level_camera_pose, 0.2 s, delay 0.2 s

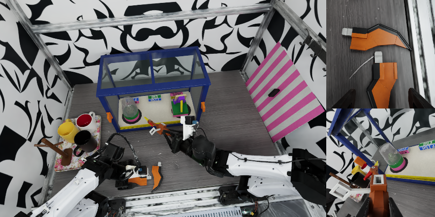R -2 672 332, -73 17 66, 61 60 51, 25. L -144 832 192, 52 85 4, 2 3 -100, 68. Camera 889, -2 83 56, 100 3 0
R500668333427517566561560551025 L464708298552585504502503400068

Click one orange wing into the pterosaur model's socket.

R500668333427517566561560551000 L464709297552585502503500400066
